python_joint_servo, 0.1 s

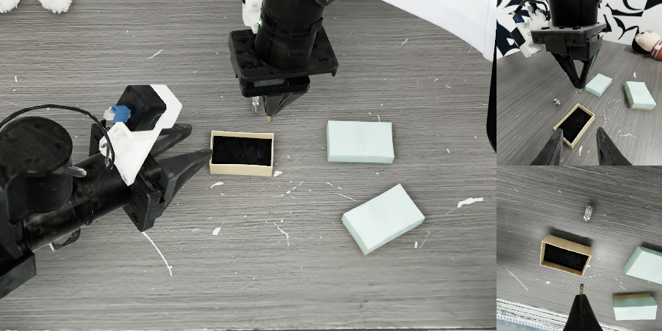R joints 42 119 101 -74 -9 28, 283 -23 104, -11 9 -99, 22 -97 -12, 2. L joints -42 65 8 43 9 3, 216 64 127, 58 -77 -28, -80 -60 0, 31. Camera -122 14 733, 46 -2 -89, 0 -100 2
right.servo_j([0.725, 2.080, 1.771, -1.288, -0.150, 0.497])
right.gripper.move(0.002)
left.servo_j([-0.738, 1.140, 0.135, 0.757, 0.163, 0.048])
left.gripper.move(0.031)

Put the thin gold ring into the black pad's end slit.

right.servo_j([0.765, 2.118, 1.754, -1.262, -0.099, 0.723])
right.gripper.move(0.000)
left.servo_j([-0.812, 0.938, 0.133, 0.334, 0.006, 0.011])
left.gripper.move(0.032)
